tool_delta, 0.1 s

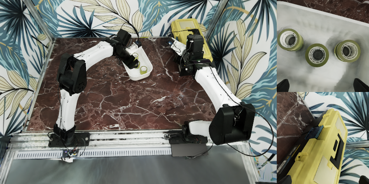R 245 592 576, 10 48 87, 47 -79 39, 89. L -30 747 615, 41 86 30, 61 -1 -79, 89. Camera 842, 1 88 47, 100 -1 0

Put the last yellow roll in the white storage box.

R500500500500500500501 L480491421501502501501
